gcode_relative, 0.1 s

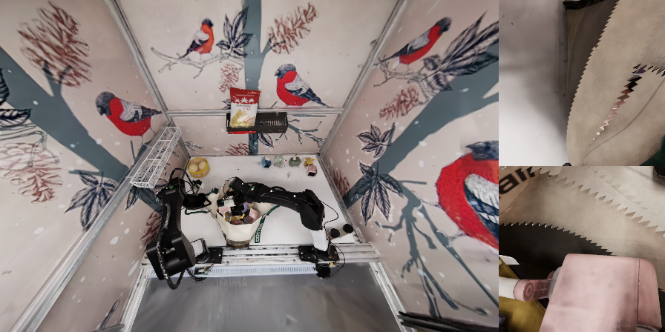R 216 173 132, -2 62 -78, 94 28 20, 88. L 220 280 174, 25 -53 -81, -5 -84 54, 10. Camera -120 59 884, 65 -1 -76, -2 -100 0

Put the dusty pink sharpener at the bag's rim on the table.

T1 G91 G1 X0.0 Y0.0 Z0.0 A0.0 B0.0 C0.0 S89.2
T2 G91 G1 X0.0 Y0.0 Z0.0 A0.0 B0.0 C0.0 S5.0
